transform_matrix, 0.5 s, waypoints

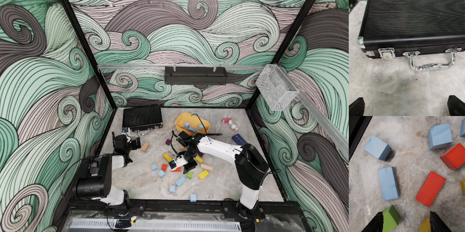R 189 5 84, -25 32 -92, 86 51 -5, 52. L 377 335 78, 85 4 -53, 8 -100 5, 93. Camera -116 45 886, 66 1 -76, 2 -100 0
right matrix: -0.447 0.860 -0.246 0.189 0.801 0.507 0.319 0.005 0.399 -0.054 -0.915 0.084; gripper: 0.052
left matrix: 0.529 0.078 0.845 0.377 0.086 -0.996 0.039 0.335 0.845 0.052 -0.533 0.078; gripper: 0.093

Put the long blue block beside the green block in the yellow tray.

right matrix: -0.603 0.751 -0.271 0.142 0.691 0.661 0.293 0.016 0.399 -0.010 -0.917 0.074; gripper: 0.053
left matrix: 0.528 0.078 0.846 0.377 0.086 -0.996 0.039 0.335 0.845 0.052 -0.532 0.078
